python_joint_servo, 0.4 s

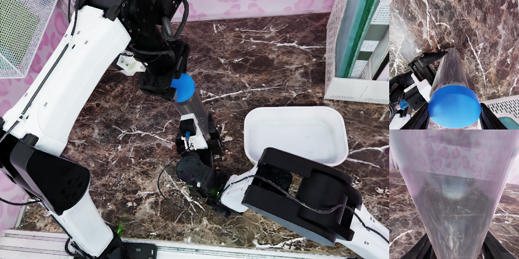R joints 67 139 70 62 60 1, 332 120 54, 99 13 -7, 14 -98 11, 58. L joints -25 108 115 -88 3 -100, 337 142 215, 10 -11 -99, 96 -24 13, 63. Camera -4 -2 710, 42 17 -89, 7 -98 -16
right.servo_j([1.174, 2.431, 1.214, 1.077, 1.038, 0.011])
right.gripper.move(0.058)
left.servo_j([-0.438, 1.879, 2.006, -1.542, 0.056, -1.747])
left.gripper.move(0.063)

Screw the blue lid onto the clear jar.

right.gripper.move(0.016)
left.servo_j([-0.442, 1.872, 1.915, -1.482, 0.072, -1.741])
left.gripper.move(0.022)
